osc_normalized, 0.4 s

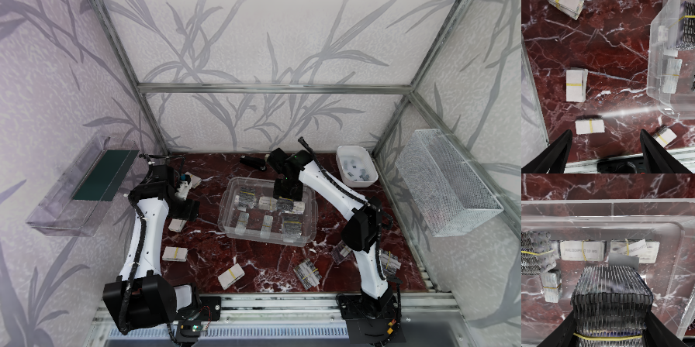R 351 -31 153, 15 3 -99, -13 -99 -5, 57. L 267 334 188, 30 -4 -95, -14 -99 0, 79. Camera -120 76 883, 63 -1 -77, -1 -100 1

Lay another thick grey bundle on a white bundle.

[0.181, -0.205, -0.120, -0.001, 0.023, -0.049, 0.66, 0.000, 0.000, 0.000, 0.000, 0.000, 0.000, -0.71]
